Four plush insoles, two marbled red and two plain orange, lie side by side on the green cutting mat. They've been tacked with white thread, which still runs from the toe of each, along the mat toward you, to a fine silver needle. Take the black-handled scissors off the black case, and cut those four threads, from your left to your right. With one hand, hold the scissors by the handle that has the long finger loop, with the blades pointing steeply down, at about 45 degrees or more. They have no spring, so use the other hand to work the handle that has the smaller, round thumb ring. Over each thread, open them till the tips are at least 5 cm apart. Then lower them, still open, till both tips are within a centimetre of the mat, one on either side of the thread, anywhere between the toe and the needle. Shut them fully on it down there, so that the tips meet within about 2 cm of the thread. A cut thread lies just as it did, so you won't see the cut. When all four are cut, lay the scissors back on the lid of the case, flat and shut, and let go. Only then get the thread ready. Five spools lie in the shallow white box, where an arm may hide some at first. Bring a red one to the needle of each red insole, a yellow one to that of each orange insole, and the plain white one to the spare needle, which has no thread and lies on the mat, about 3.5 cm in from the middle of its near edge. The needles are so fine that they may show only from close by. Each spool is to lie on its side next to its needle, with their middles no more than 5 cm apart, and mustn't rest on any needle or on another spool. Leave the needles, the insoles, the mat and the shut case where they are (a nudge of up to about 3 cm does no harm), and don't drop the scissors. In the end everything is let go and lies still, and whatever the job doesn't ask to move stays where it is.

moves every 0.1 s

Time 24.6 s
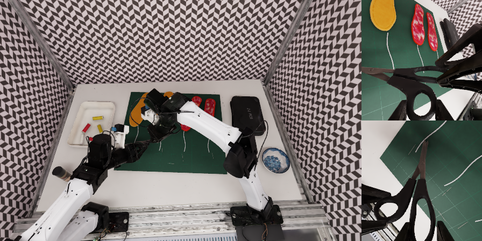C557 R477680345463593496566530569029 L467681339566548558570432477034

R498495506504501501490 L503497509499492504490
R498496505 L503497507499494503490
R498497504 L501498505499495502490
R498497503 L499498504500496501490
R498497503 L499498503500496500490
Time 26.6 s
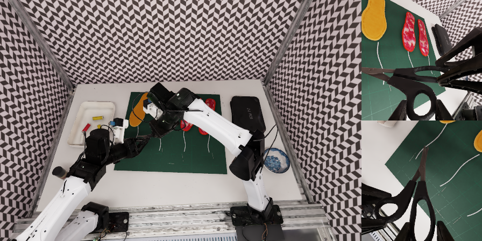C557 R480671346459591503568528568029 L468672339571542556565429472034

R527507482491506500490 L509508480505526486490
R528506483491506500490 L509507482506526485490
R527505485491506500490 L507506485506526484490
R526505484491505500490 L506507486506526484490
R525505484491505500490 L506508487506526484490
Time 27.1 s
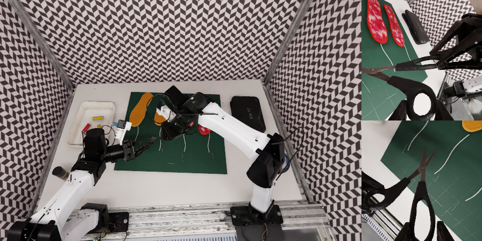C557 R490671344457590504575533558029 L472674336591524534539421453034

R525505484492504501490 L505508488507525483490
R520509486493502501490 L504512489506522485490
R514511487494501501490 L502514490506517488490
R508511489494499501490 L500511491505512492490
R503511490494498501490 L498510492504507495490
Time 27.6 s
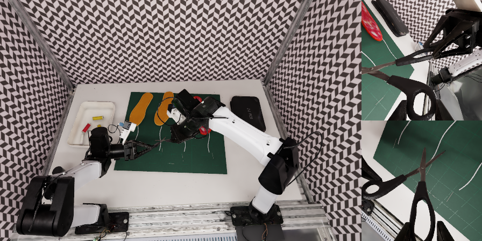C557 R498674342458591504578534552029 L474678336599509515515419444034

R500511491495498501490 L497508492503504497490
R500513490494497501490 L497510492503503498490
R499514490494497501490 L497511492503503498490
R499515490494497500490 L497511493502502498490
R500514490494497500490 L497510493502502498490
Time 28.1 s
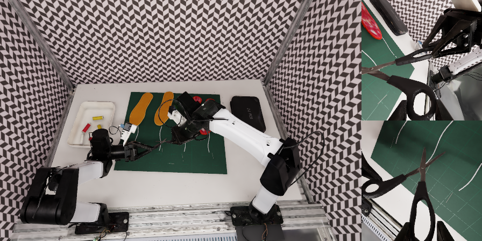C557 R498677342458590504578534552029 L474681335599507513513419443034

R500511490494497500490 L497507493503502499490
R500508490494497500490 L497504494503502499490
R499507490494497500490 L497502494503502499490
R499507490494497500490 L497503494503502499490
R500507490494497500490 L497503493503502499490
R500507490494497500490 L497503494503502499490
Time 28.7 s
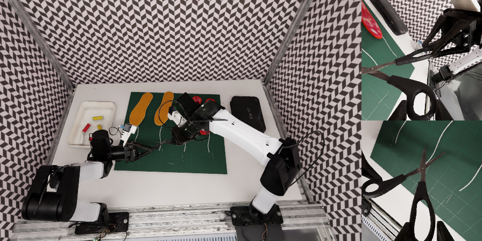C557 R498677342457590504578535552029 L473682335599507513513419443034

R500507491494498500490 L498503494503502499490
R501506492495498499490 L499502495503502500490
R501505493495499499490 L500501497503501500490
R501504494496499499490
R500504494496500499490
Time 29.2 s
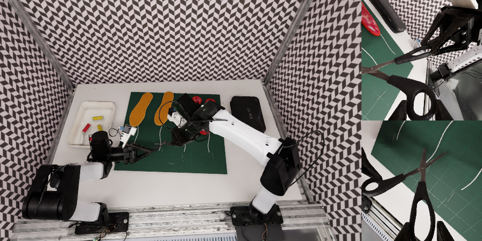C557 R498678341457590502577536554029 L473683334599506511511418443034

R500504495496500499490
R500504496496500499490
R500503497497501500490 L500499502
R499503497 L500498502
R499503498 L500498503
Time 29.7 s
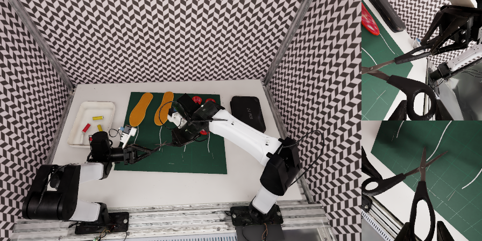C557 R498678340457590501576536554029 L473683333599506511511419443034

R500503498 L500498503
R500502498 L500498503
R500502498 L500498503
R500502499 L500498503
R500502499 L500498503
L500498503
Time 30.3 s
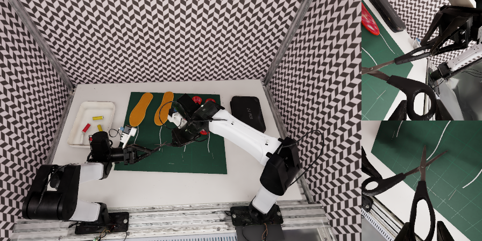C557 R499678340457590500577537553029 L473683333599506511511419443034

L500498502
L500498502
L500498502
L500498502
R501499501501500498490 L503499503498497503490
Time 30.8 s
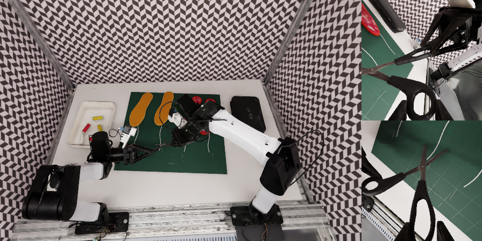C557 R499679340457590499577538551029 L473683333599506511511419442034

R502498501 L505501503495494506490
R503496501502502496490 L509499503493491510490
R504494501502503495490 L511498504492490512490
R504493501503503494490 L514497506491488514490
R504493501504503493490 L516499506490487516490
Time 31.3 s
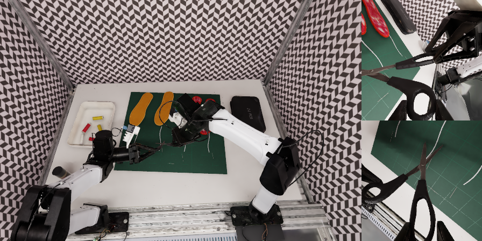C557 R499678339458591499579537548029 L478681334596519521528421446034

R504494501505503492490 L517500506489486516490
R503494501506502492490 L516501506489485516490
R503494502506501492490 L515501506489486514490
R503494503506501493490 L513500507489487512490
R502494504506500494490 L509500506490489509490
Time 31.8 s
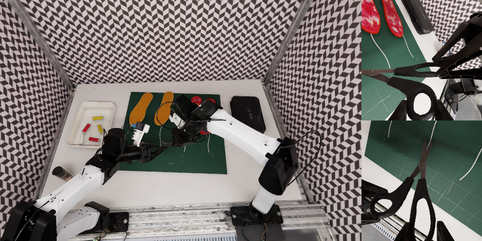C557 R500678339463593501584533544029 L485679335587537532549426454033

R502494504506499495490 L507500505491491507490
R502493503507498495490 L506499505492492505490
R503493503507498495490 L505499504492493504490
R503492503507498495490 L506497503493494503490
R503493503506497495490 L506497503492494502490
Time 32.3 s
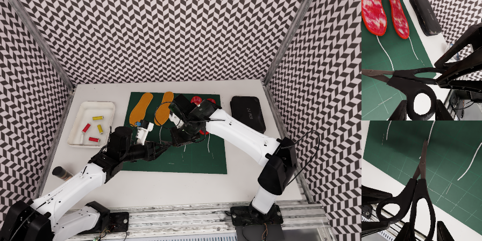C557 R499677339465594504585530542029 L488678336582544537557430457033

R503496502505497496490 L507499501491495502490
R502499501503497496490 L505502499490496501490
R502502500502497497490 L503504498490497500490
R502502500502497498490 L502504498490498499490
R502502500 L502504498490498499490
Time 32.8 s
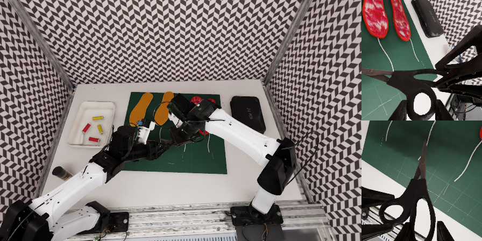C557 R499675340467594507585526545029 L489677337580546538559431458033

R502502500 L502504499490498499490
R502502500 L502504499491498499490
R502502500 L502504499491498499490
R501502500 L501503499492498498490
L500503499493498498490
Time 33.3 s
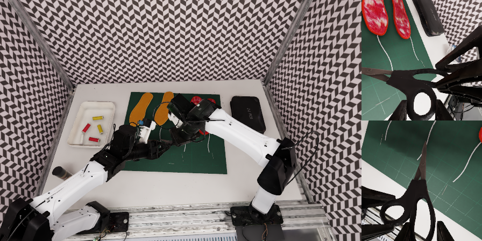C557 R500675340468594507585525547029 L490677337580547537559430461033

L499503499495498499490
L499503499497499500490
L499502499
L499502500
hold
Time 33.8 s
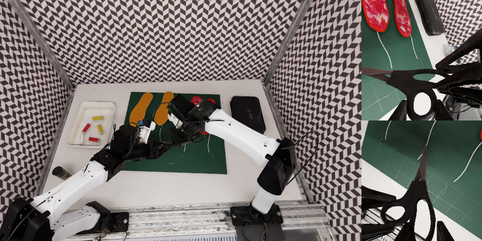C557 R499676340468594507585526547029 L490678336580548536559427465033

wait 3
R503489499 L500489499501501499490
R505478497499501500490 L500477499
R515476497499501502490 L505476496504507493490
R525478497500501504490 L509478493507513488490
R534488494500500506490 L513487490509518483490
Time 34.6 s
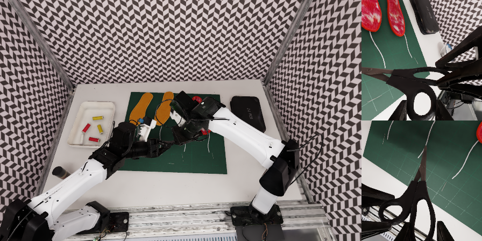C557 R503672339466594506584528546029 L491674335584544531554425462033

R539492492500500507490 L517492490510521480490
R539497493500499506490 L517497492511521479490
R537499494501498506490 L515499494511520479490
R535499496502498506490 L513501496511519480490
R532498496502498506490 L511500496511518481490
